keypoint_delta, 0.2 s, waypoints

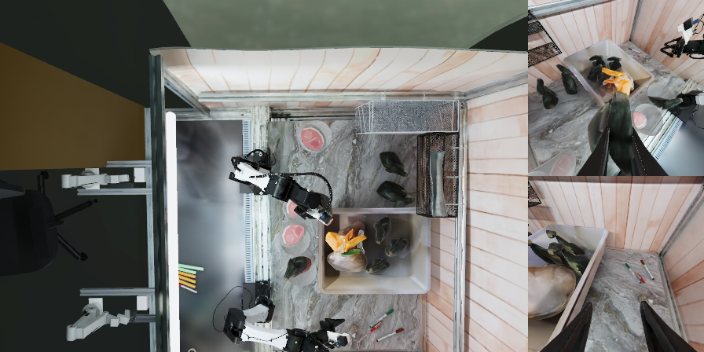R 306 1760 -690, 88 44 17, 19 1 -98, 60. L 184 1587 -195, 57 63 -54, -65 -7 -76, 23. Camera 2020, -1 100 -3, 100 1 0

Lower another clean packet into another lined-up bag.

R500500500501500496499500505 L465485497494480485470476444
